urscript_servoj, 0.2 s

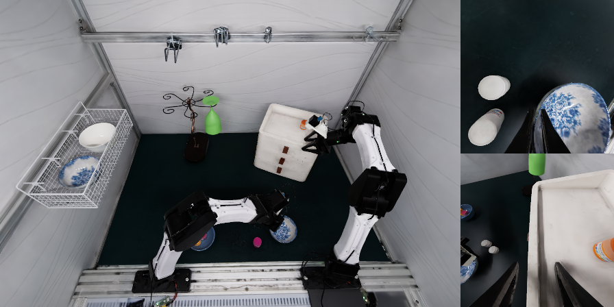R joints -12 117 119 -77 -49 -71, 446 -265 253, 32 70 -64, 91 -41 0, 52. L joints -65 116 76 -22 1 -19, 205 -128 43, 18 -44 -88, -73 -66 18, 9. Camera -130 65 879, 64 -1 -76, -2 -100 0
servoj([-0.2056, 2.0337, 2.0684, -1.3504, -0.8594, -1.2470]) # right
rq_move(106) # right
servoj([-1.1381, 2.0188, 1.3345, -0.3826, 0.0194, -0.3364]) # left
rq_move(228) # left

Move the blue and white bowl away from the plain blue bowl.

rq_move(107) # right
servoj([-1.1282, 2.0296, 1.3194, -0.3178, 0.0341, -0.3331]) # left
rq_move(255) # left
